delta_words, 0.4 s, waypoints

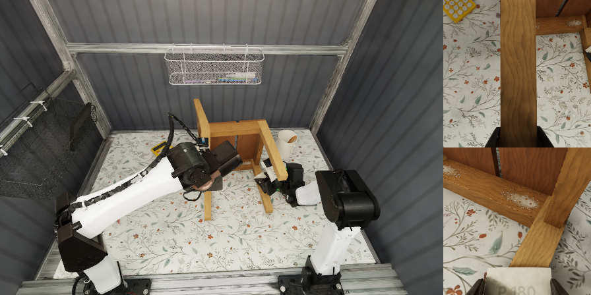R 191 763 536, -52 50 69, 80 0 61, 54. L -43 543 373, -2 83 55, 100 0 4, 28. Camera 805, 1 73 68, 100 -2 0

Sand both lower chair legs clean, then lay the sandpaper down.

R left 2 down 19 away 38 tipnear 3 cw 1 tipright 1 close 4 L right 1 down 3 cw 1 close 9
